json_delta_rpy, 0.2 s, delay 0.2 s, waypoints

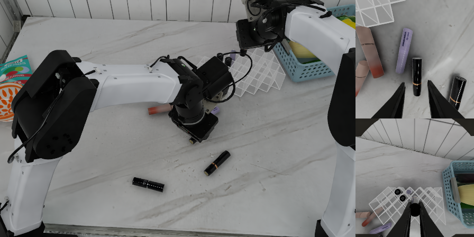R 513 -161 152, 61 16 -78, 27 -96 0, 18. L 300 -42 31, 19 -15 -97, -63 -78 0, 43. Camera -149 -21 728, 57 4 -82, 6 -100 -1

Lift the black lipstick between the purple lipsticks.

{"right": {"position": {"x": 0.1, "y": 0.4, "z": -30.6}, "rotation": {"roll": -0.7, "pitch": 3.6, "yaw": 0.1}, "grip": 0.12}, "left": {"position": {"x": 2.8, "y": -3.7, "z": -15.2}, "rotation": {"roll": -0.7, "pitch": 0.0, "yaw": 0.5}, "grip": 0.45}}
